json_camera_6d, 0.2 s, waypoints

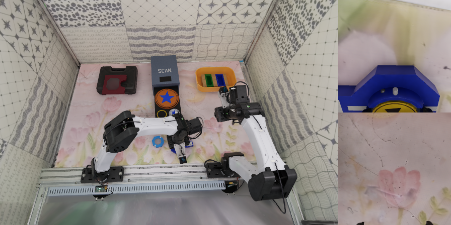R 253 4 876, -12 4 99, 97 -21 12, 51. L 43 169 946, 0 49 87, -98 18 -9, 49. Camera 941, 0 -49 -87
{"right": {"position": [0.253, 0.004, 0.876], "rotation": [-0.210, -0.978, 0.017, 0.971, -0.206, 0.123], "gripper": 0.051}, "left": {"position": [0.043, 0.169, 0.946], "rotation": [0.198, 0.856, -0.477, -0.980, 0.175, -0.093], "gripper": 0.049}}

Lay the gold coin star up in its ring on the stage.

{"right": {"position": [0.253, 0.004, 0.876], "rotation": [-0.210, -0.978, 0.016, 0.971, -0.206, 0.123], "gripper": 0.051}, "left": {"position": [0.043, 0.169, 0.946], "rotation": [0.198, 0.856, -0.477, -0.980, 0.175, -0.092], "gripper": 0.047}}
